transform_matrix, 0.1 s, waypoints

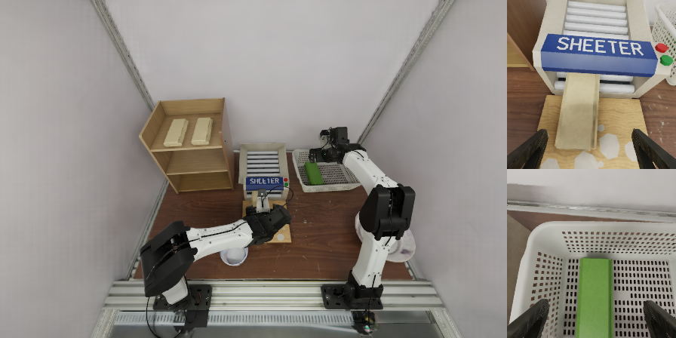R 558 -285 170, 63 4 -77, 6 -100 0, 90. L 308 7 120, 82 0 -57, 3 -100 5, 89. Camera -42 39 795, 64 1 -77, 0 -100 -1
right matrix: 0.770 0.062 0.635 0.558 0.051 -0.998 0.036 -0.285 0.636 0.005 -0.772 0.170; gripper: 0.090
left matrix: 0.572 0.031 0.819 0.308 0.060 -0.998 -0.004 0.007 0.818 0.051 -0.573 0.120; gripper: 0.089

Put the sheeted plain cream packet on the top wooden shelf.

right matrix: 0.834 0.050 0.550 0.542 0.034 -0.999 0.038 -0.287 0.551 -0.013 -0.834 0.144
left matrix: 0.577 0.066 0.814 0.304 0.034 -0.998 0.057 0.017 0.816 -0.006 -0.578 0.094; gripper: 0.090
